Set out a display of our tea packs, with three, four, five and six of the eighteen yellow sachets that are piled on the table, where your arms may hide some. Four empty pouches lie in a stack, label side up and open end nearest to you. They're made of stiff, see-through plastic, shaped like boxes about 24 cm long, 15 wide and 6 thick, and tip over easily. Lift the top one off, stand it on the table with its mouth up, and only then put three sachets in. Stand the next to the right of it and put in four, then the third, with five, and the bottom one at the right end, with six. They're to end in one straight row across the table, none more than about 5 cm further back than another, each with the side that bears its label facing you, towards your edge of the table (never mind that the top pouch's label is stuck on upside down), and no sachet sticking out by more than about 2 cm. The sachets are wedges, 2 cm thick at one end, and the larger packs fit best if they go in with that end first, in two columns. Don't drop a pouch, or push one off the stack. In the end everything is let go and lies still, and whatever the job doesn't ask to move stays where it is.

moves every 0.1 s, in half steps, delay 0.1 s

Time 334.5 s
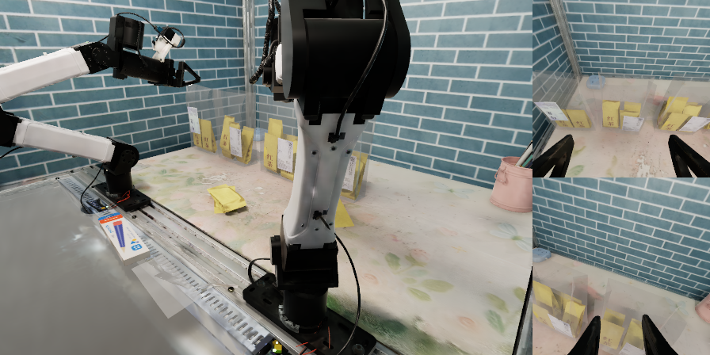C523 R531520441546519587588481457040 L447521485565526571574495433092

R500472497513500502500
R500470497513502502500
R500468497513502502500
R500466497513502502500
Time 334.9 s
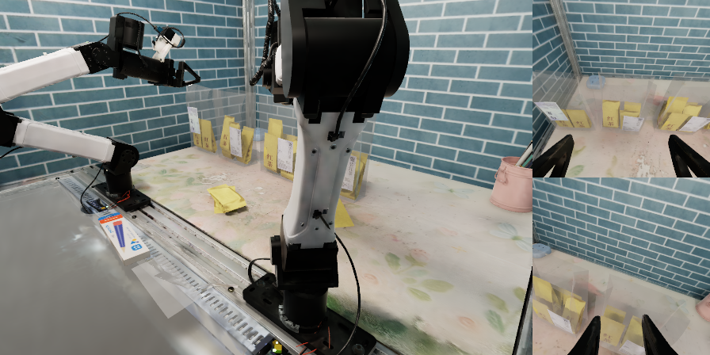C523 R531521441546520587589480458040 L447521485565526571574495433092

R501466499513502502500
R504484496507498502500
R509502495500494500500
R509532483489488503504
R506564472477484505500
R501564475477484505500
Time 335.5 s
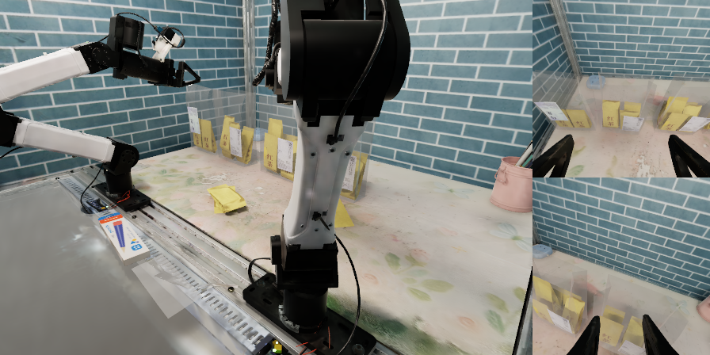C523 R532522439544521587590481460042 L447521485565526571574495433092

R498574472474482508510
R499584470470480509510
R501590466469480510506
R502594468466478510509
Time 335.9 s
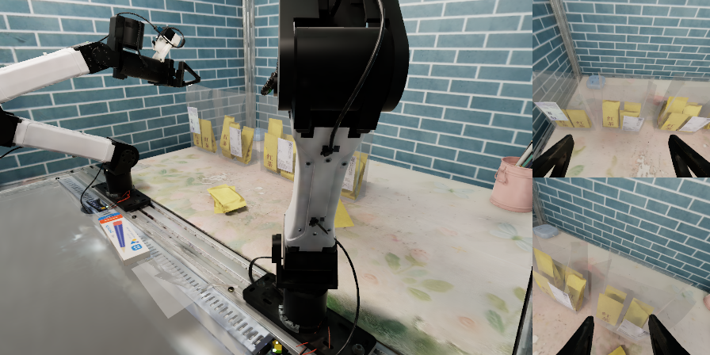C523 R533532435537532587593480468052 L447521485565526571574495433092

R502596470464476512509
R502590473467476512505
R501594472466476513510
R499600470464474515510
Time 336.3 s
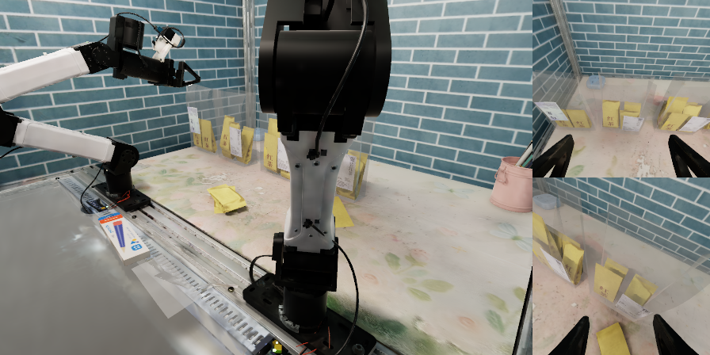C523 R537544430529546584596481478063 L447521485565526571574495433092

R498596472466476516506
R497602470464474517509
R494602467464472517509
R494596467466474516505
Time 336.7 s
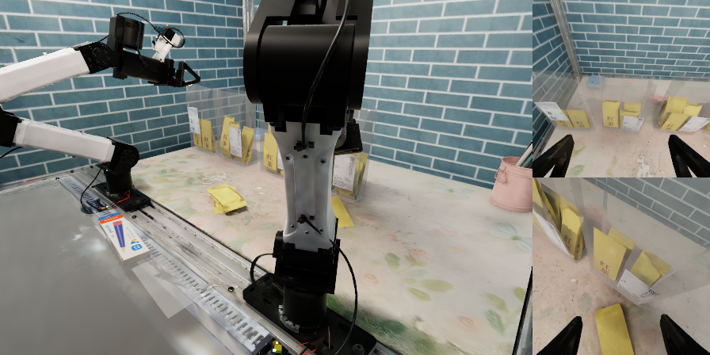C523 R539556427519560578598485488076 L447521485565526571574495433092

R492600466464474517510
R490600469464474517510
R489592471468478516505
R485580478471482516500
